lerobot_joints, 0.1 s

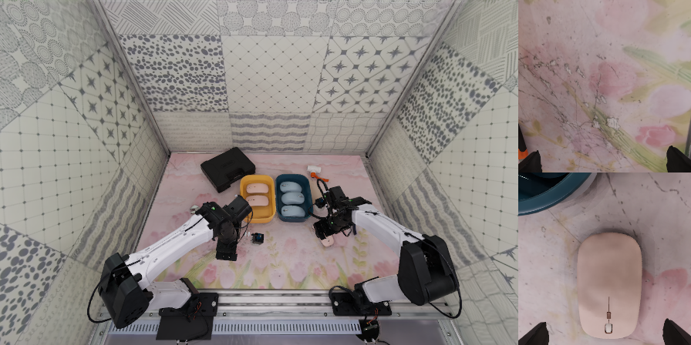R joints 17 83 52 -51 -2 -6, 249 -222 62, 12 7 -99, 38 -93 -2, 84. L joints -43 74 62 -70 -2 52, 170 151 137, 10 -9 -99, -99 9 -11, 92. Camera -109 63 883, 63 -1 -78, 0 -100 1
{"right_j1.pos": 16.8, "right_j2.pos": 82.8, "right_j3.pos": 52.1, "right_j4.pos": -51.0, "right_j5.pos": -1.7, "right_j6.pos": -5.6, "right_grip.pos": 90, "left_j1.pos": -43.0, "left_j2.pos": 74.2, "left_j3.pos": 61.8, "left_j4.pos": -70.1, "left_j5.pos": -1.6, "left_j6.pos": 52.4, "left_grip.pos": 99}

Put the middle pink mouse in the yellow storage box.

{"right_j1.pos": 16.5, "right_j2.pos": 82.5, "right_j3.pos": 51.9, "right_j4.pos": -50.1, "right_j5.pos": -0.8, "right_j6.pos": -5.6, "right_grip.pos": 91, "left_j1.pos": -43.0, "left_j2.pos": 74.2, "left_j3.pos": 61.8, "left_j4.pos": -70.1, "left_j5.pos": -1.6, "left_j6.pos": 52.4, "left_grip.pos": 100}
